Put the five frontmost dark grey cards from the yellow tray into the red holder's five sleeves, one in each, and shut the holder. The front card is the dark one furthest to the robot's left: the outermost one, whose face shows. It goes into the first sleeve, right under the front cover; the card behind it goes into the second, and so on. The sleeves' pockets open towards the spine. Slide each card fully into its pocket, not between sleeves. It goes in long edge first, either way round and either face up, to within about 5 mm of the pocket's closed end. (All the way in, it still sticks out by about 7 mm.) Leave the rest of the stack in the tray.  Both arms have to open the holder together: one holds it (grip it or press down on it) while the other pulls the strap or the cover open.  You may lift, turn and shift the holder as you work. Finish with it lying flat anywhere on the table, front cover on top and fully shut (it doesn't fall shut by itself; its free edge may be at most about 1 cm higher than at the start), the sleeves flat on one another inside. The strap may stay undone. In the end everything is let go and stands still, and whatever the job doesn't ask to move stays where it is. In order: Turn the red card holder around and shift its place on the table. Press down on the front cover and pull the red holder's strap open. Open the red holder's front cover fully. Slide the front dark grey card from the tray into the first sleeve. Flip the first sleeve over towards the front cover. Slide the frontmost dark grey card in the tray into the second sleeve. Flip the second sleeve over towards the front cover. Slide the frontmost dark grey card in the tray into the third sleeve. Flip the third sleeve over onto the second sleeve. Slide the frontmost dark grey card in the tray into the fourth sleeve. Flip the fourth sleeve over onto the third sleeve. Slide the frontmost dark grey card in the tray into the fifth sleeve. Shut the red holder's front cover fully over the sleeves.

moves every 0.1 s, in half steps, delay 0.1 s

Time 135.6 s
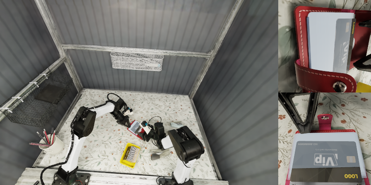C546 R506706349426546549556501583060 L487703356561571466558430459006

R500506504 L502484501
R501508503 L503488499
R501510503 L503492497
R499510502 L503494499
R499512502 L498498499
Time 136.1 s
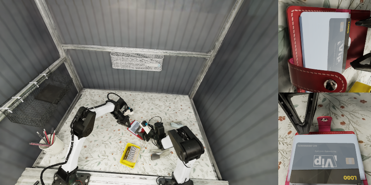C546 R505706349426546550556500583060 L488702355561571466558430458006

R499512502 L497500501
R499512502 L497502501
R500514500 L497502501
R501512503
R501506503 L497502501
